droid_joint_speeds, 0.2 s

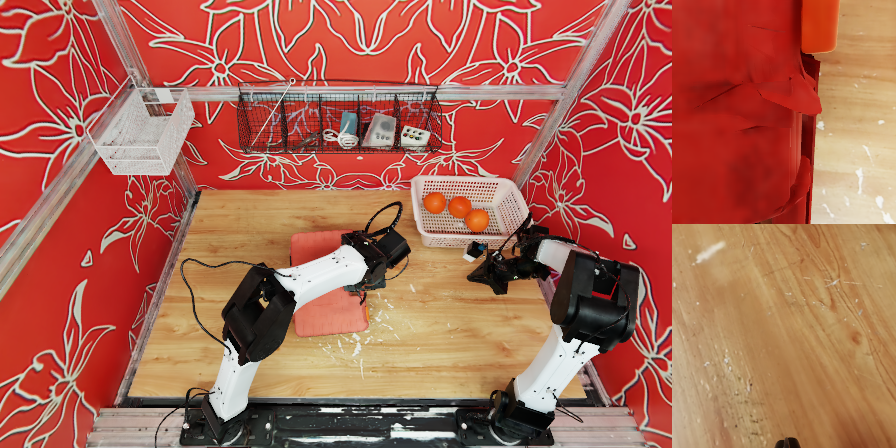R joints -19 110 68 -47 -39 -85, 355 -316 59, 24 59 -77, 92 -39 -1, 0. L joints -51 117 94 -54 -21 -53, 325 3 99, 41 7 -91, 11 -99 -2, 12. Camera -131 63 876, 64 0 -77, 0 -100 0

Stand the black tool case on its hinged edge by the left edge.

[0.00, 0.00, 0.00, 0.00, 0.00, 0.00, 1.00, 0.09, -0.32, -0.38, 0.27, -0.32, -0.21, 1.00]
